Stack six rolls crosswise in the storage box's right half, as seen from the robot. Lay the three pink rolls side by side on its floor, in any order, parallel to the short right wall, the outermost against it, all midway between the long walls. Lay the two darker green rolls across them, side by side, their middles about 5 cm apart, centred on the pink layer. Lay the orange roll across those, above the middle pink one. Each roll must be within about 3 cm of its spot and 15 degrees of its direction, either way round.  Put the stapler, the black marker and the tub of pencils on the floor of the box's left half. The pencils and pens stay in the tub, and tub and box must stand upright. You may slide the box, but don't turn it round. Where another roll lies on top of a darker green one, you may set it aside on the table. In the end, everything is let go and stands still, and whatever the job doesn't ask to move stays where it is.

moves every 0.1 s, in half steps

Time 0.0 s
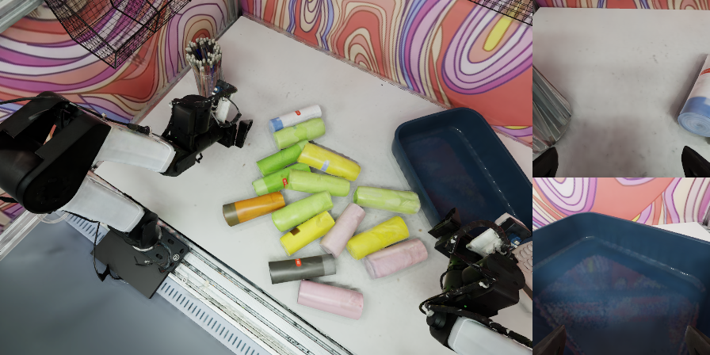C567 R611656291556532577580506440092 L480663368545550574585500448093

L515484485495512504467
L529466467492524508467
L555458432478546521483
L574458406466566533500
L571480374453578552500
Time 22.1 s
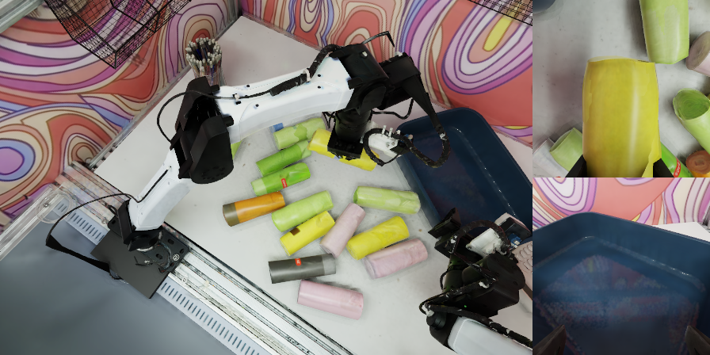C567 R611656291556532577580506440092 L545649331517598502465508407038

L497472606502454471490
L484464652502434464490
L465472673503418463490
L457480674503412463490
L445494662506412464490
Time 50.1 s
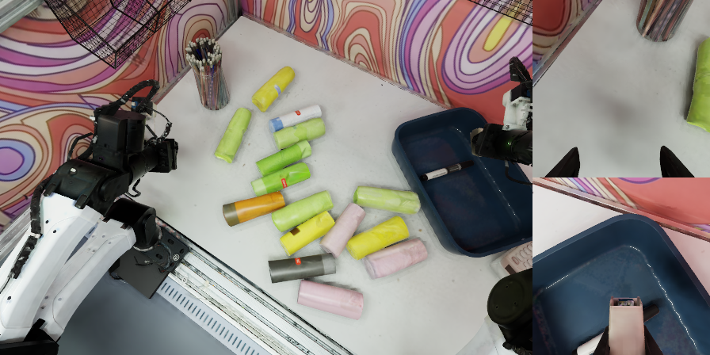C567 R622650339511581557597503477022 L440652339506573568600499492060

R513590578499506494490
R519612557500506491490
R515622535497508493490
R516616530499508492490
R509602525498506495490
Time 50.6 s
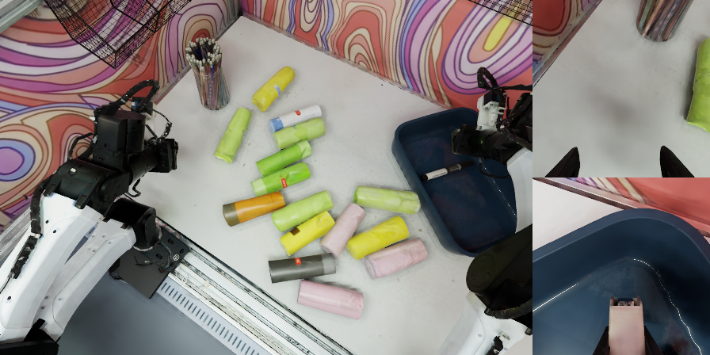C567 R624667347511583555597503477022 L440652339506573568600499492060

R504588520498506495490
R505568515498506495490
R504554514499506494490
R506542513499506494490
R505536511499506494490
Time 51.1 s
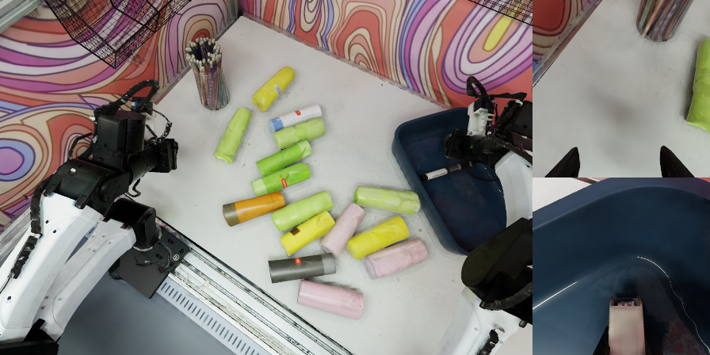C567 R624674348510583555597503477022 L440652339506573568600499492060

R504520509501504493525
R508500512503504492525
R507502510503504492521
R507504510501504493500
R507504510501504493500
R507502510501504493500
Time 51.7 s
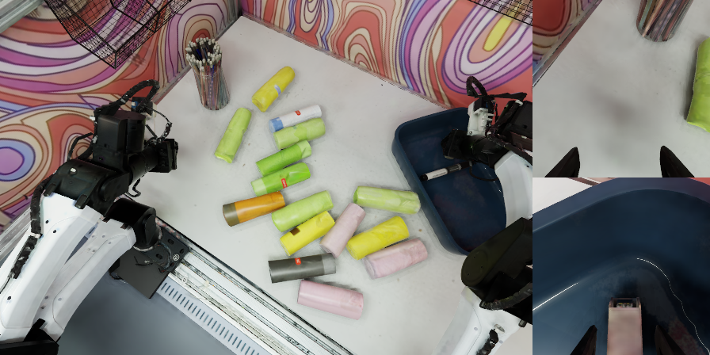C567 R624674348510583555597503477046 L440652339506573568600499492060

R506504508501504493500
R506506508501504493500
R506506508501504493500
R503506507502504495500
R502508504
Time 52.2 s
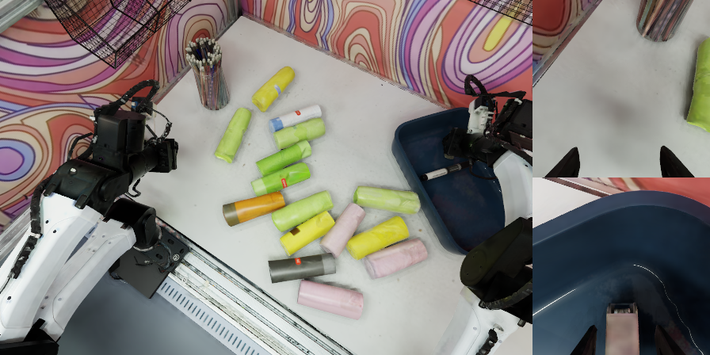C567 R625673350514581556597500476046 L440652339506573568600499492060

R500510500
R500512496
R499512494
R498508496
R498508496
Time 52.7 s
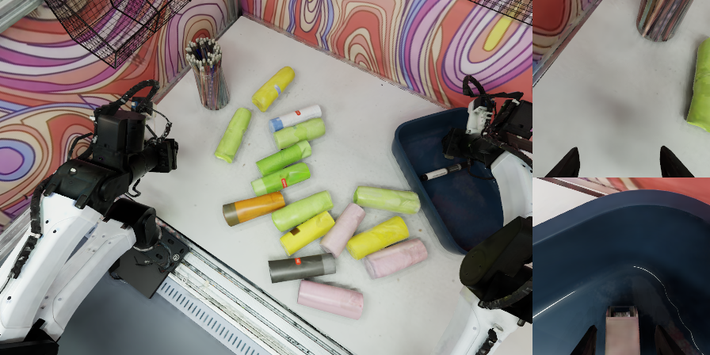C567 R625674350514581556597500475046 L440652339506573568600499492060

R499504498
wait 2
R499470494
R500436489502498499500
R496386476
R492334468
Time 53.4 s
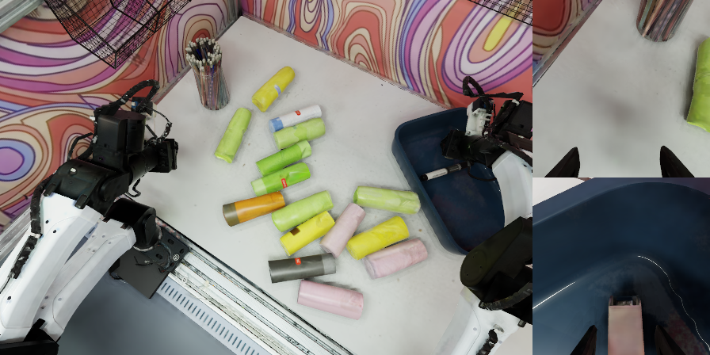C567 R623672347513584553597501475046 L440652339506573568600499492060

R479302453506504495500
R464294439506508495500
R435342408499516498518
R404402387489522505518
R378462373476526511510
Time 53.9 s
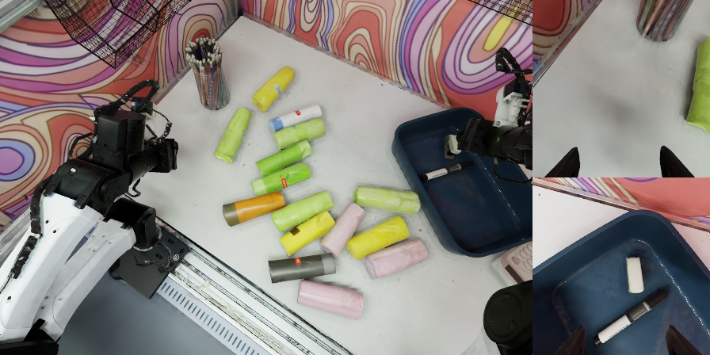C567 R612644333517584552595500469063 L440652339506573568600499492060

R371482373473528512500
R373486373471532513500
R375482367472534515500
R373482373470538516500
R368486375468540516500
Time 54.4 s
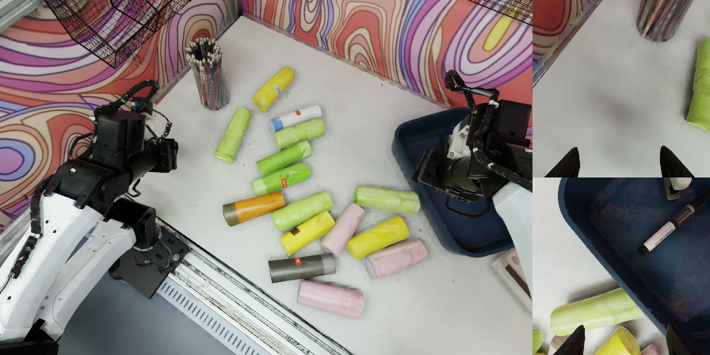C567 R583644311514594532589502455063 L440652339506573568600499492060

R360494392466540517500
R356502398463540521500
R361506424467538519500
R368508440472534517500
R402524467482524513500
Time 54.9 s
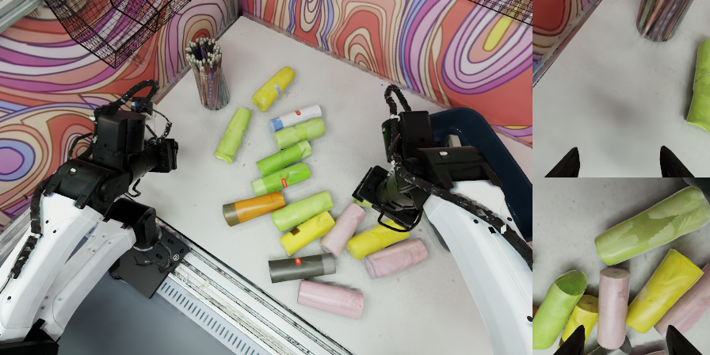C567 R553646299507599514581503441063 L440652339506573568600499492060

R432540489487516510500
R472544491489510505500
R495542485488506503500
R502526484492504501500
R501512488494502501500
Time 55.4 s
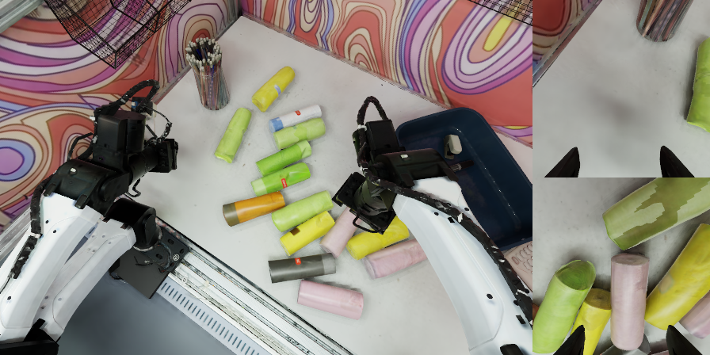C567 R547653298505599509578502437063 L440652339506573568600499492060

R503504492
R502502490
R501502488
R503502488
R502502490
R503502492
R501502493
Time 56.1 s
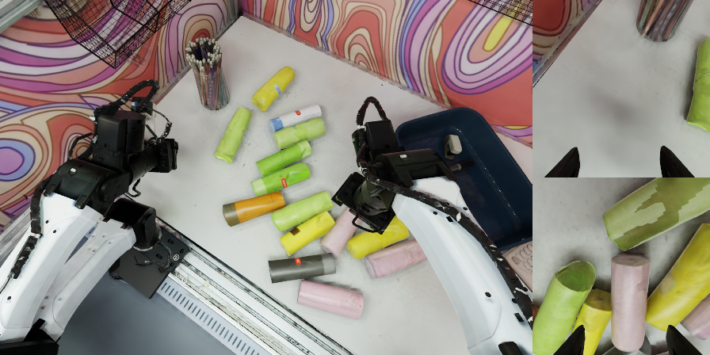C567 R547654298505600508578502437063 L440652339506573568600499492060

R501500493
R500498496
hold
hold
hold
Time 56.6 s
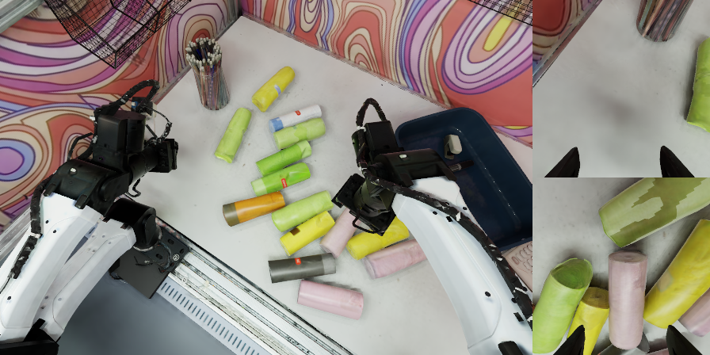C567 R547654297505600507578501437063 L440652339506573568600499492060

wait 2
R499516513508498494495
R497534523515498489495
R503562521514500483500
R504576518514500476500
R508572518511500480500
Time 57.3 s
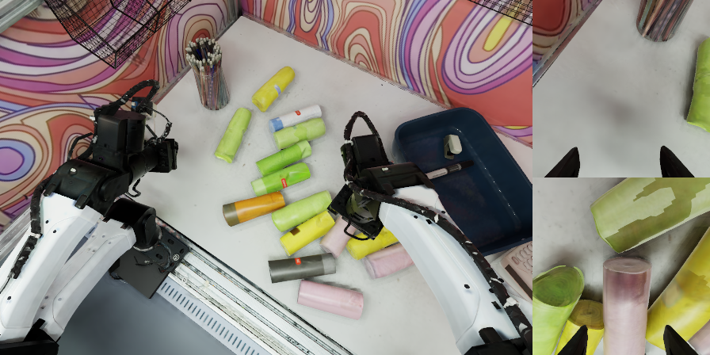C567 R547664296511599508578497438059 L440652339506573568600499492060

R512564517509500485500
R515550519509502490500
R516546517508502492500
R516538511503502492500
R516532502501500493500
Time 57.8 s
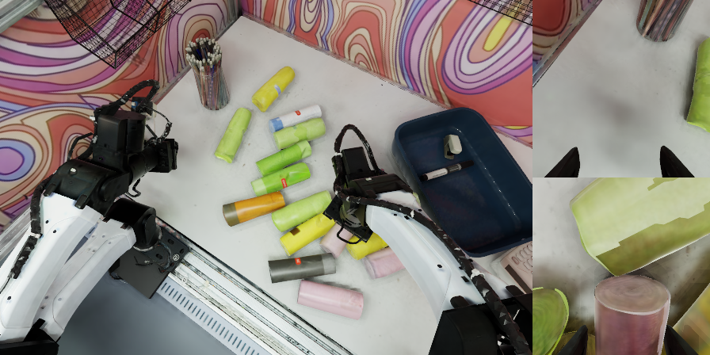C567 R548673297514599509578494438059 L440652339506573568600499492060

R514518502501500493500
R512510503502500495500
R513506505502500495500
R513506505502500495500
R512506503502500495500
R512506503502500495500
R510506502
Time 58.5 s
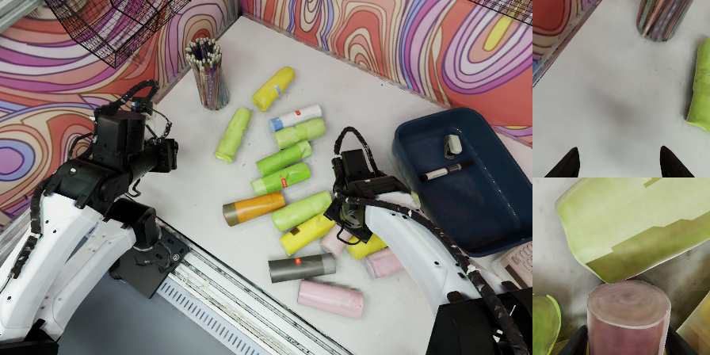C567 R549675297515599509578494438059 L440652339506573568600499492060

R507504501
R504502500
hold
hold
hold
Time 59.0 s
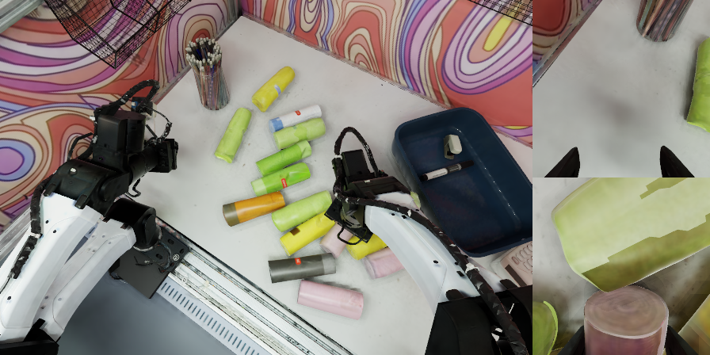C567 R549675297516598509578493438059 L440652339506573568600499492060

hold
R500500500500500500460
R500500500500502500460
R500500500500502500460
R500500500500502500463
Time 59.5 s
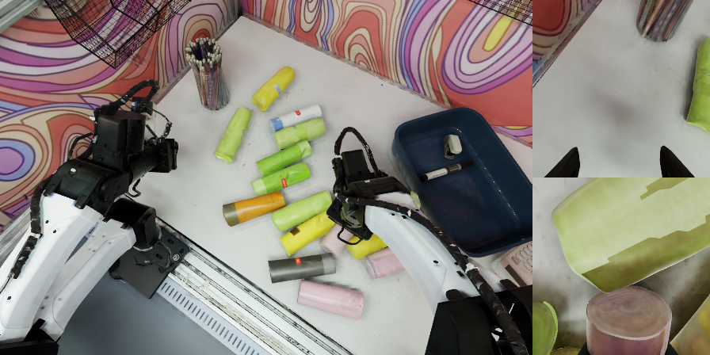C567 R549675297516598509578493438038 L440652339506573568600499492060

R498486501500500500463
R498470501502500499463
R497438499
R497406499500502500490
R496376500500500500490
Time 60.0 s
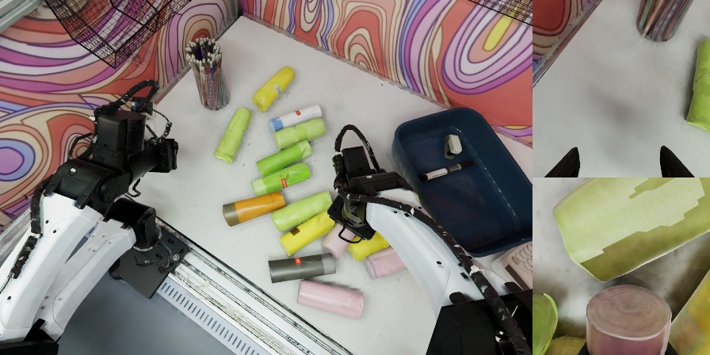C567 R550671297517598507578491438038 L440652339506573568600499492060

R496360495
R495380494
R495406494503500501490
R497440493
R497460493
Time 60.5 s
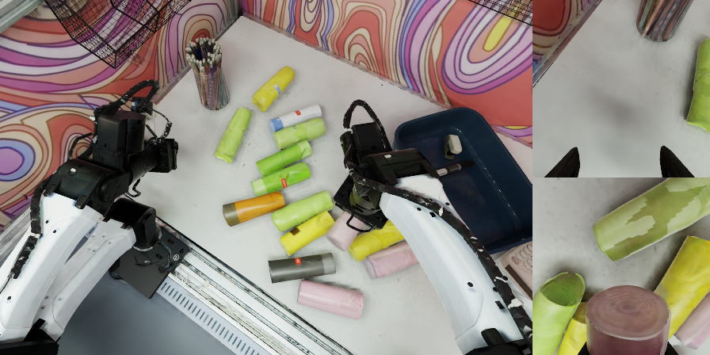C567 R549656298517598507578491438038 L440652339506573568600499492060

R495468494
R495468498
R495468502507500501490
R495468504507500501490
R495468504507502501490
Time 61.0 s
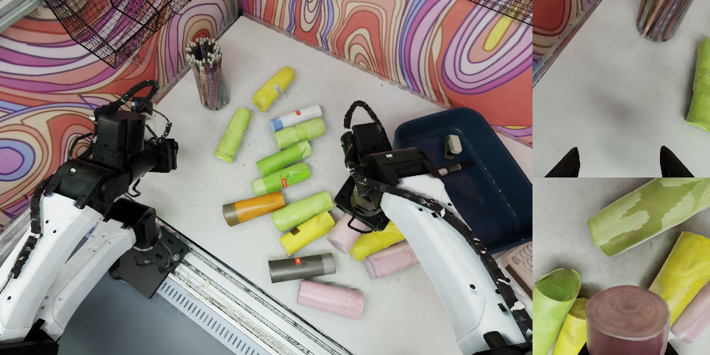C567 R550654297517598507578491438038 L440652339506573568600499492060

R495474504507502501490
R496486502
hold
R497504499
R496506502
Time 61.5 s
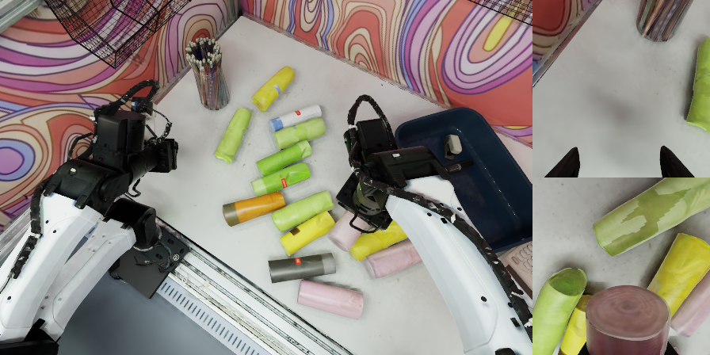C567 R549651297517598509577493437038 L440652339506573568600499492060

R496504502
R498504501
R500504500
R501504502
R501504502
R501504502
R501504502
R501504502
R501504502
R501504502
R501504502
R501504502
R501504502
R524494500500504500490
R550482500500508500490
R594466495498516501490
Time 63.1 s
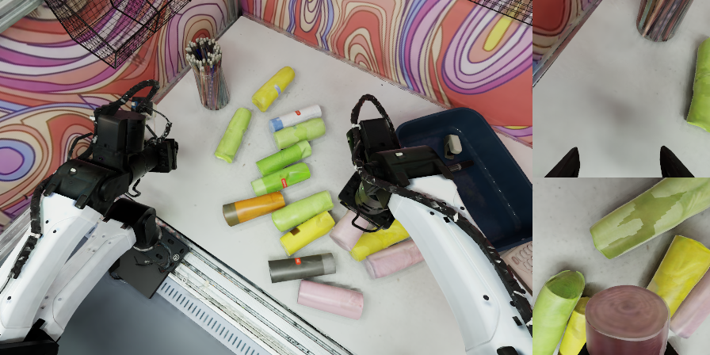C567 R553651298517598509576493435038 L440652339506573568600499492060

R630450492498524501490
R648454484494526501490
R646464479490524502490
R643480476488524503490
R641492477487524506490
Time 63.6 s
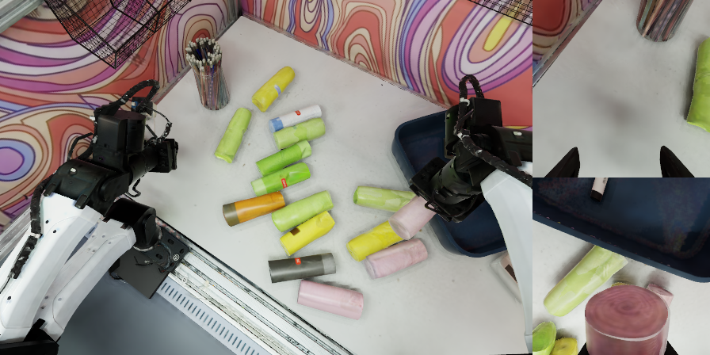C567 R584643298519598505559493420038 L440652339506573568600499492060

R642500479490526507490
R642504480492526508490
R641514483496526506490
R638524485496526506490
R630538492501526506490
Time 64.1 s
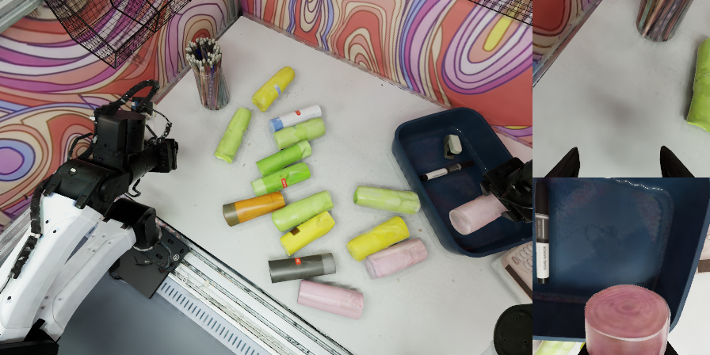C567 R617645297520598500539491408038 L440652339506573568600499492060

R625548501502524505490
R601566505505518502490
R581580510507512501490
R546592506507504501490
R527600506507500501490
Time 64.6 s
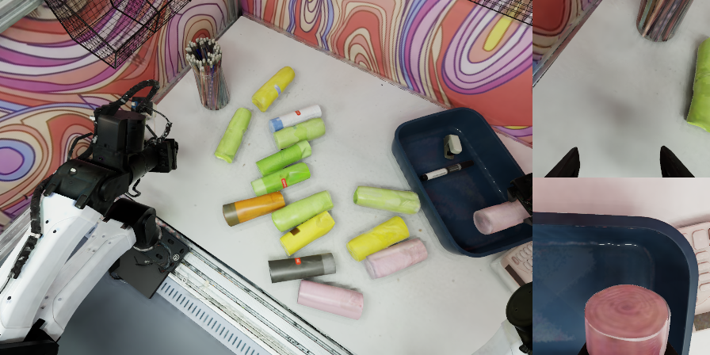C567 R636659296521598497527492404038 L440652339506573568600499492060

R510602498504498505490
R505590498504498505490
R507572497504498505490
R505564491
R501550488501498506490
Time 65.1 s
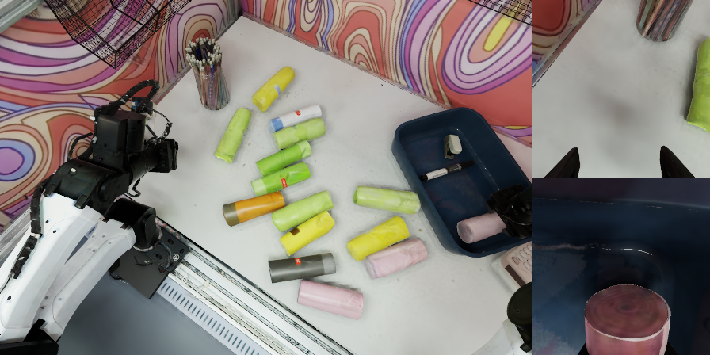C567 R636674294520598496527491404038 L440652339506573568600499492060

R496538486499498507490
R495526489499498507490
R494526487499500507490
R496512491500500504517
R498498495501500502517
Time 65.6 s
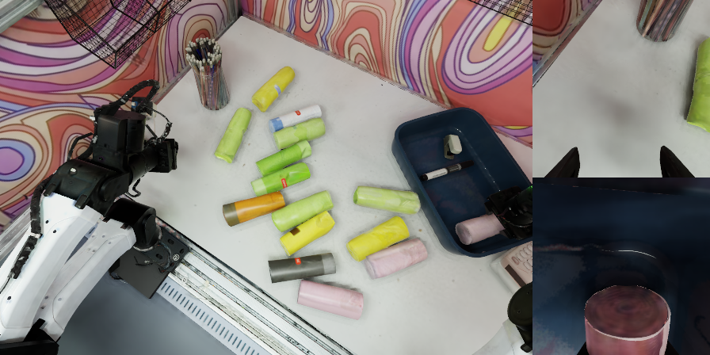C567 R636675294520598497528491404046 L440652339506573568600499492060

R498498495502500504515
R497498493
R498498495
R498498495
R498498495
R498498495
R498498495
R498498495
R497498497
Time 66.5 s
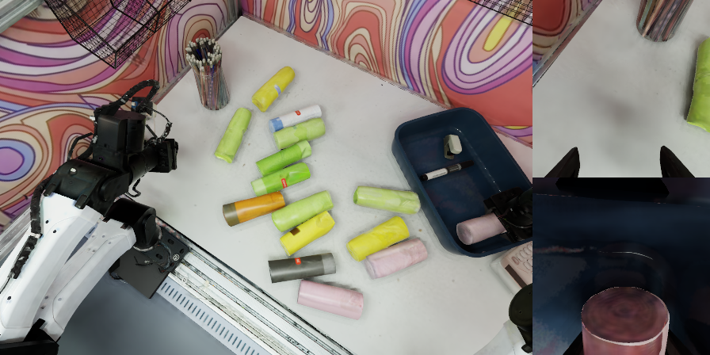C567 R636675293519598497527492404053 L440652339506573568600499492060

R495496498
R497496499
R500494500
R500492500
R501492502
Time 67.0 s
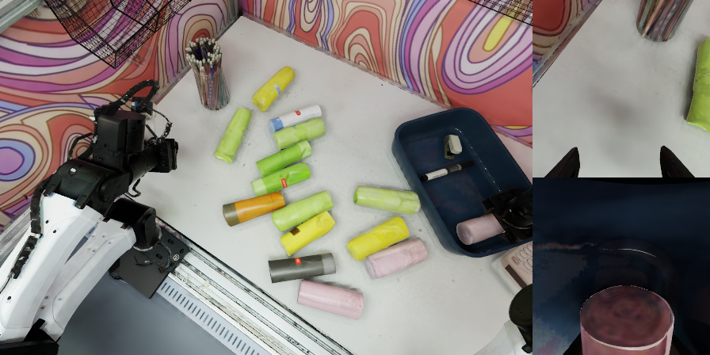C567 R636676293518598497528493404053 L440652339506573568600499492060

R503492501
R503494501
R502496499
hold
hold
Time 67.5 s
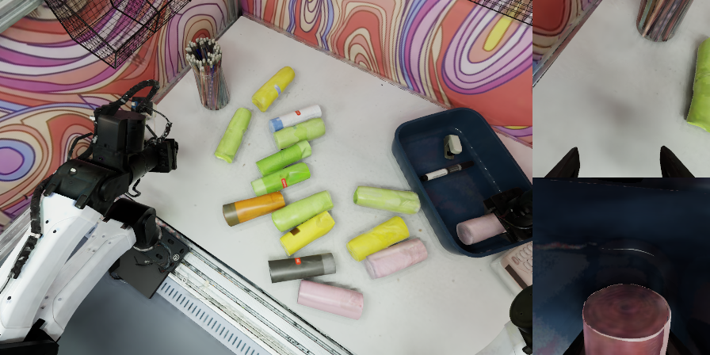C567 R636675293518598498528493404053 L440652339506573568600499492060

hold
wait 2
R498478501
R496456502
R493412503
R490374507
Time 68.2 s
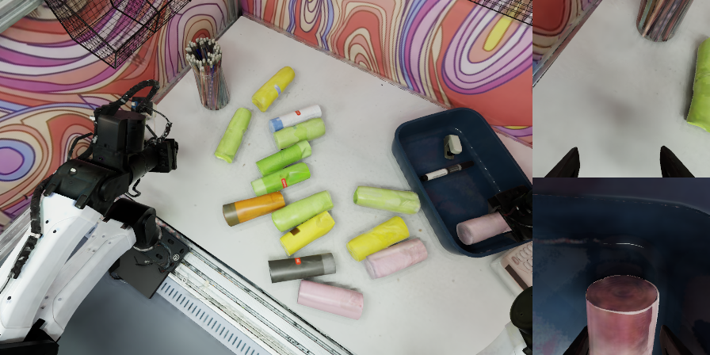C567 R636668293518598498528493404053 L440652339506573568600499492060

R468356506506504495500
R443360499508504494500
R397392495511504495511
R370420499515504495511
R347458487515504500506
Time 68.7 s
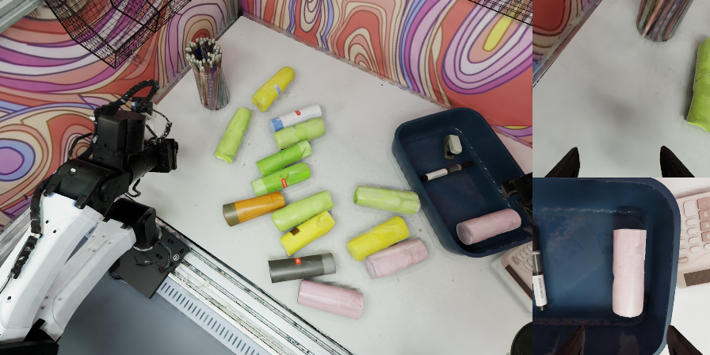C567 R620643292522597506529499404063 L440652339506573568600499492060

R346476483515504500500
R351490475517506499500
R355494468520506500500
R361504454520508500500
R367510448520508500500
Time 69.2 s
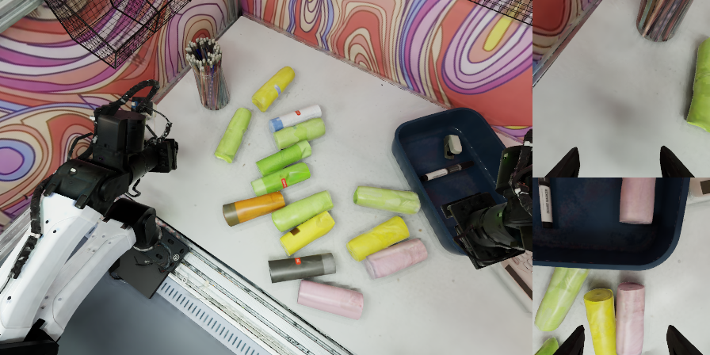C567 R587640281521597514532507405063 L440652339506573568600499492060

R382526447517506499500
R394540453515504500500
R431558472510502498500
R458570490505502498500
R488564503501504497500
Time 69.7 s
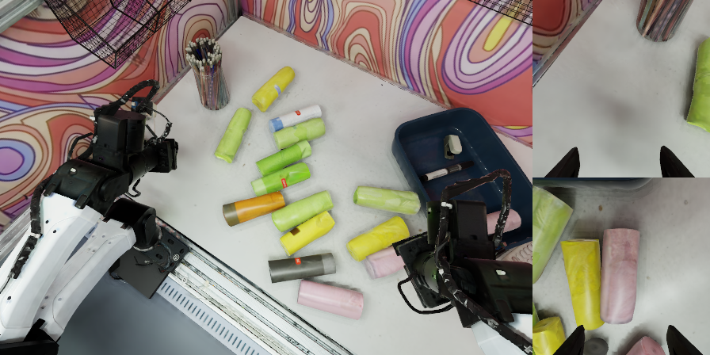C567 R569650269519596518535511407063 L440652339506573568600499492060

R501552506497504497500
R504528514
R504520514
R502516510
R503514507
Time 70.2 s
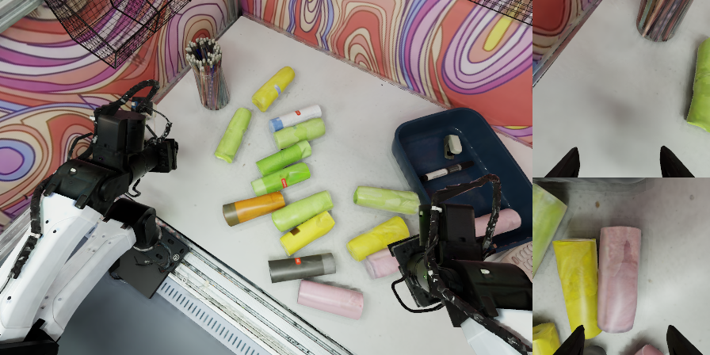C567 R569653269520596519535511407063 L440652339506573568600499492060

R502516505
R502516504
R502512504
R499506503
hold
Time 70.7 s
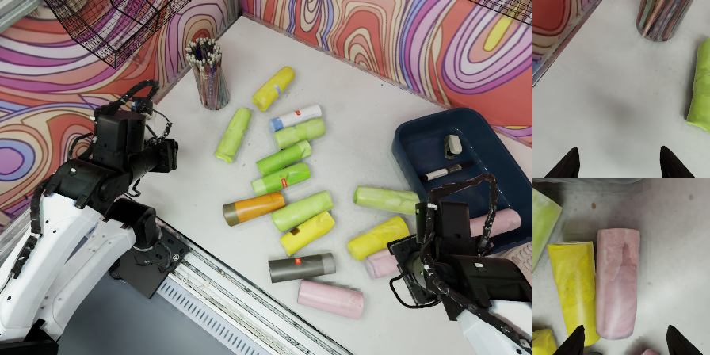C567 R570655270521596517533509406063 L440652339506573568600499492060

hold
hold
hold
hold
R511512524509502496500
R522526545518504492500
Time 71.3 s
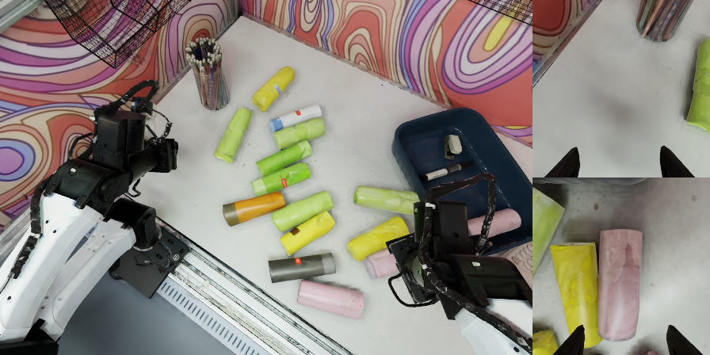C567 R570656271522596518533510406063 L440652339506573568600499492060

R534552551518506487500
R543566547515508485500
R542562536510506487500
R538552527508506492500
R531542521506502495500
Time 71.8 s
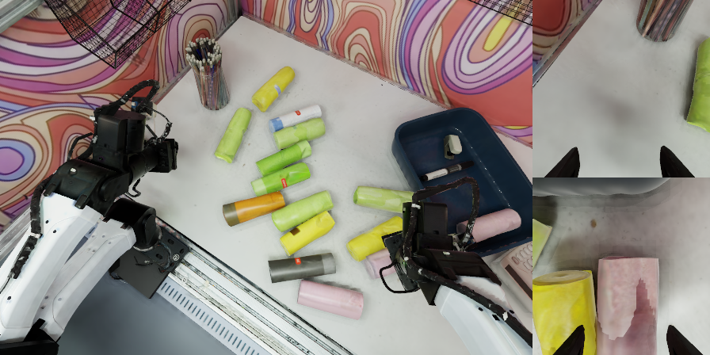C567 R575669276528594520530511405063 L440652339506573568600499492060

R527540516
R520536506501498497500
R517528499497500499500
R513514499
R511506500
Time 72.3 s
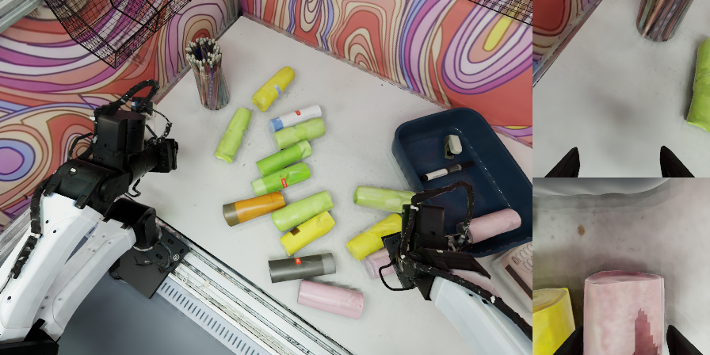C567 R577675277529594519530510405063 L440652339506573568600499492060

R508502499
R508504499
R507504497
R505504498
R503502497
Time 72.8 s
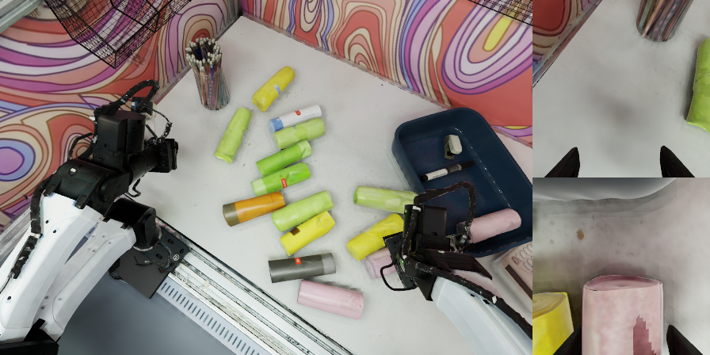C567 R578675277529594519530510405063 L440652339506573568600499492060

hold
hold
hold
hold
R500500500500500500460
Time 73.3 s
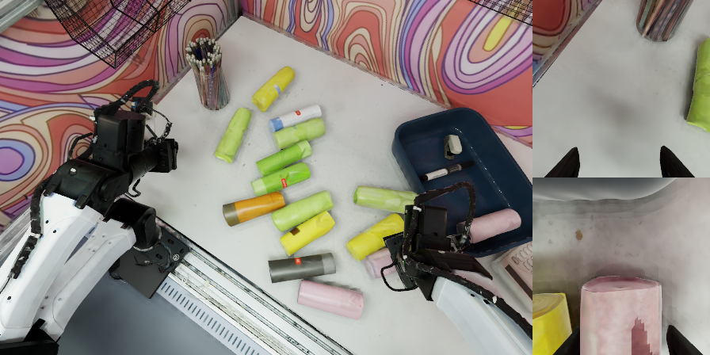C567 R578675276529594519530510405055 L440652339506573568600499492060

R500500500500500500460
R500500500500500500460
R500500500500500500460
R500500500500500500460
R500500500500500500460
R500474500
R500448500504500498490
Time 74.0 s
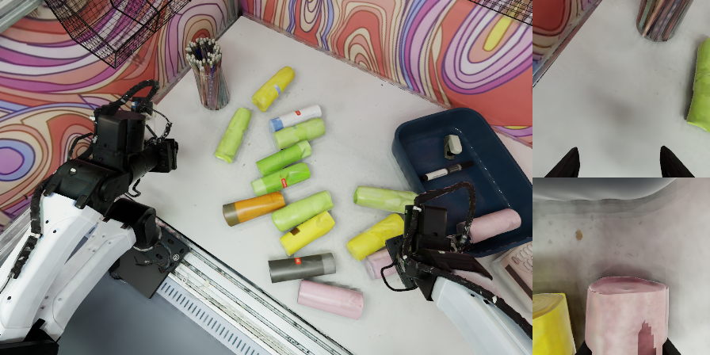C567 R578675276529594518530509405041 L440652339506573568600499492060

R500404496502500499490
R502364495
R503364501
R501390493498500501490
R499442483492500501490
